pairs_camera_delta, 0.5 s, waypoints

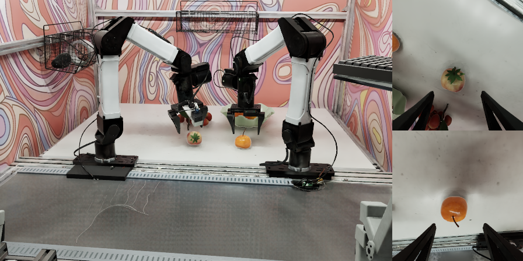R 174 0 1320, 3 95 30, 98 3 -19, 82. L -21 -13 1342, 13 91 40, -92 26 -29, 82. Camera 503, 0 -94 -33

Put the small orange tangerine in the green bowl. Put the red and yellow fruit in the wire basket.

R: position x=-6 y=+39 z=+21 rotation rx=+1.1 ry=-0.9 rz=+0.9 grip=+1 | L: position x=+14 y=+32 z=+20 rotation rx=+7.1 ry=+0.2 rz=-1.4 grip=+1
